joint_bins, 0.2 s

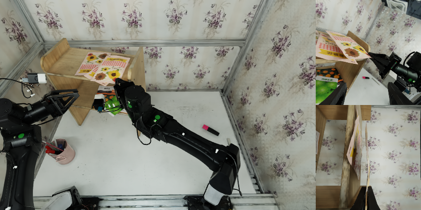R joints 57 96 98 0 28 -91, 344 83 461, 88 48 3, -3 -1 100, 2. L joints 19 59 63 16 74 -48, 275 228 465, 56 -82 9, -75 -45 48, 61. Camera -132 -58 884, 64 -2 -76, -1 -100 1

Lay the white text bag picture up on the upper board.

128 128 129 125 128 129 0 128 128 128 128 128 128 176
